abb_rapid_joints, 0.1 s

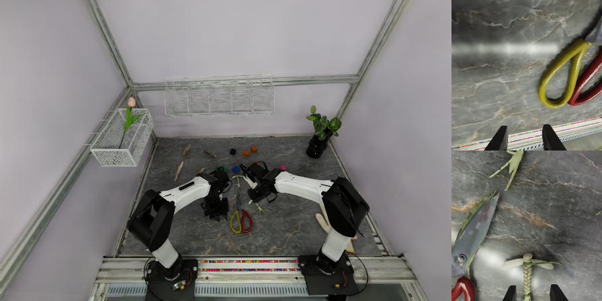R joints 42 102 68 -40 3 10, 288 -61 59, 25 14 -96, 51 -86 1, 30. L joints -37 94 60 -59 19 -39, 181 99 64, -26 -25 -93, 10 -97 24, 31. Camera -131 63 880, 66 1 -75, -3 -100 -4
T_ROB_R: MoveAbsJ [41.7,101.5,67.6,-40.1,3.2,10.4], vmax, fine, tool0;
T_ROB_R: g_MoveTo 29.6;
T_ROB_L: MoveAbsJ [-36.7,94.2,60.4,-58.7,19.4,-39.5], vmax, fine, tool0;
T_ROB_L: g_MoveTo 31.2;

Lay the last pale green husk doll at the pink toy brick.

T_ROB_R: MoveAbsJ [42.2,102.0,67.1,-40.8,2.0,9.7], vmax, fine, tool0;
T_ROB_R: g_MoveTo 30.1;
T_ROB_L: MoveAbsJ [-36.8,92.6,59.4,-58.4,19.8,-41.6], vmax, fine, tool0;
